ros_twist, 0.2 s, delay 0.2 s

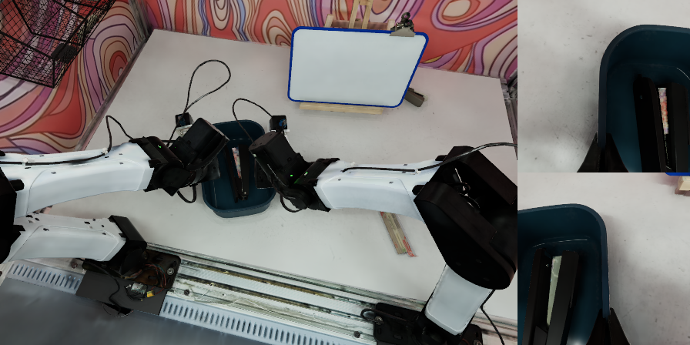R 279 65 60, 62 36 -70, 36 -92 -15, 5. L 240 217 55, 56 10 -82, 38 -91 15, 5. Camera -126 -4 716, 49 12 -86, 22 -98 0

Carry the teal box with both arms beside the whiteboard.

right_twist: {linear: {x: -0.004, y: 0.002, z: 0.004}, angular: {x: 0.00, y: 0.00, z: 0.00}}
right_gripper: {position: 0.000}
left_twist: {linear: {x: 0.001, y: 0.006, z: 0.006}, angular: {x: 0.00, y: 0.00, z: 0.00}}
left_gripper: {position: 0.000}
